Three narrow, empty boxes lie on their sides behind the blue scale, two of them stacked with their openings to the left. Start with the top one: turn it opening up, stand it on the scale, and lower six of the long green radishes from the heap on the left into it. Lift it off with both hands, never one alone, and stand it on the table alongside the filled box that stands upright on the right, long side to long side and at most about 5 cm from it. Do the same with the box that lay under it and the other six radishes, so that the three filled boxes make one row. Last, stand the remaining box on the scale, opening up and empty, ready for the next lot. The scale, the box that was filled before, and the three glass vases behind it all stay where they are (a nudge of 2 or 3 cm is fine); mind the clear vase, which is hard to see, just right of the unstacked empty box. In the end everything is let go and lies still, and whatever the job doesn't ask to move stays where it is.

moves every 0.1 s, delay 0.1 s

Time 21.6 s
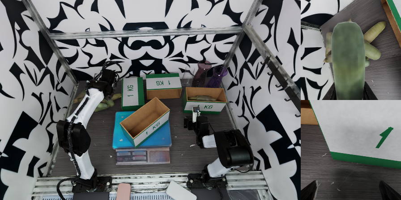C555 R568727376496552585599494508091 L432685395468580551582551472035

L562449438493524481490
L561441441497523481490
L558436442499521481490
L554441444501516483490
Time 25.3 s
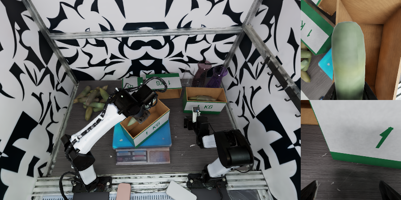C555 R568727376496552585599494508091 L489669351509591540569524432035

L503565507490501511490
L501555505493501508490
L500551503493500507490
L500551503493500507490
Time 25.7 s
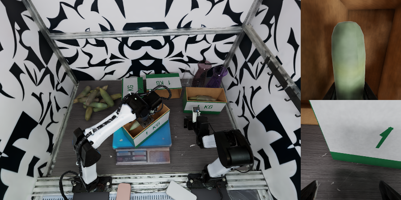C555 R568727376496552585599494508091 L490688352497595531566525429035

L499554502492500508490
L496561501491500510490
L494568500490500512490
L492574499488500515490
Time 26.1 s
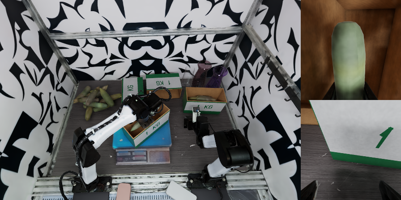C555 R568727376496552585599494508091 L491690352500595531566523429035

L491573499488500516490
L489572499488500517490
L488569500489500517490
L488569500489500517490
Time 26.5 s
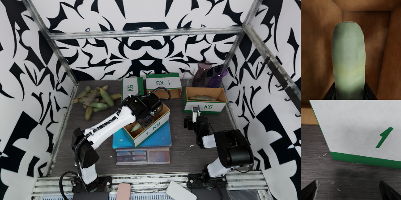C555 R568727376496552585599494508091 L492691352502595531567522429035

L488569500489500518490
L487569500489500518490
L487569501489499518490
L487569500489499518490
L483560497489500519490
L478552494488500519490
L479531496491500516490
L480513499493500514490
L482499501495499511490
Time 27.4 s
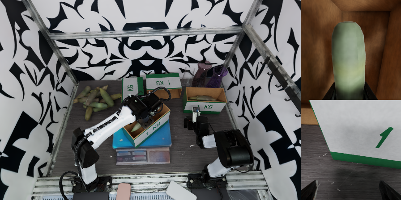C555 R568727376496552585599494508091 L492691352502595530567521428035

L485486503498499507490
L489484503499500504490
L491488503500500503490
L490500500498500505490
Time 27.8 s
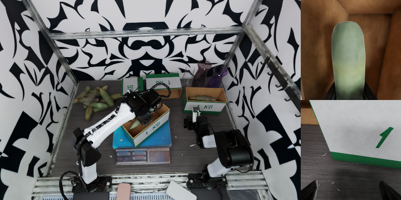C555 R568727376496552585599494508091 L491684353501595532567523429035

L489506499497500505490
L490508500497500505490
L491508500497500505490
L493512502497500504490
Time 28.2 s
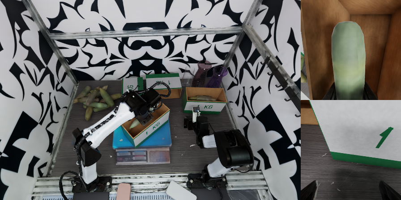C555 R568727376496552585599494508091 L490683353500595532567524430035

L495517503497500504490
L496524503497500505490
L497532502496501506490
L498535502495501506490
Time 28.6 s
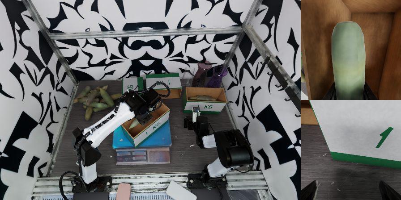C555 R568727376496552585599494508091 L489685353499595531567524430035

L498536502496501506490
L499537503496500506490
L499540503495500506490
L499540503495500506490
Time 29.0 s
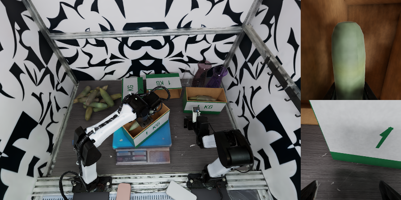C555 R568727376496552585599494508091 L489692353496596529566524429035

L499541502495500506490
L498541501495500507490
L497541501494500507490
L496538500494500507490
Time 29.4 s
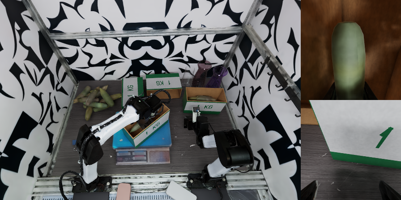C555 R568727376496552585599494508091 L489699354493596526565524428035

L494535498494500507490
L493528498495500506490
L493522498496500505490
L494519498496500505490
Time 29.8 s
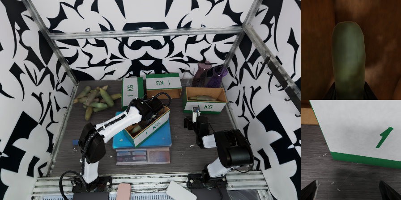C555 R568727376496552585599494508091 L489704354491597524564524427035

L494518498496500505490
L493518498496500505490
L493518498496500505490
L494516498496500505490
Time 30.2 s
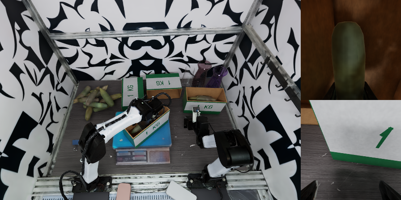C555 R568727376496552585599494508091 L490705354490597524564524427035

L495510498497500503490
L497503499
L497500499
L497500499
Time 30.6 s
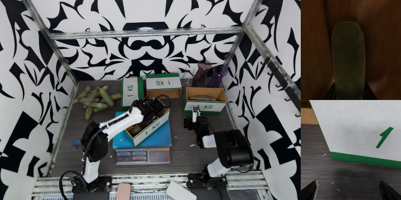C555 R568727376496552585599494508091 L489709353487597521563524426035

L497500499
L498500499
L497500499
L497500499
L498500499500500501514
L498500499500500501511
L498500499500500501510
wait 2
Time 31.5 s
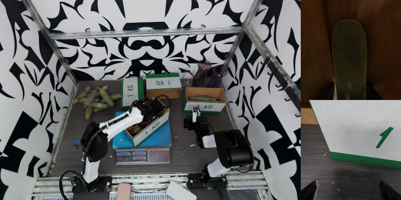C555 R568727376496552585599494508091 L488710353487597521563524426045

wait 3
L492488494499500501500
L485477487498500502500
L480457483500500500500
L480440482502500497500
L487427488507500491500
L495421494511500487500
